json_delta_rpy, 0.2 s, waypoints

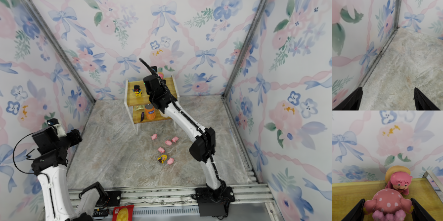R 526 -13 373, 96 2 -26, 2 -100 1, 62. L 252 433 280, 75 34 -57, 42 -91 0, 77. Camera -100 -71 892, 62 1 -78, -3 -100 -3

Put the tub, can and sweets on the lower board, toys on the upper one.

{"right": {"position": {"x": -1.0, "y": -1.1, "z": -3.2}, "rotation": {"roll": 0.4, "pitch": -0.1, "yaw": -0.1}, "grip": 0.62}, "left": {"position": {"x": 0.0, "y": -0.3, "z": -0.3}, "rotation": {"roll": -0.1, "pitch": 0.3, "yaw": 0.2}}}
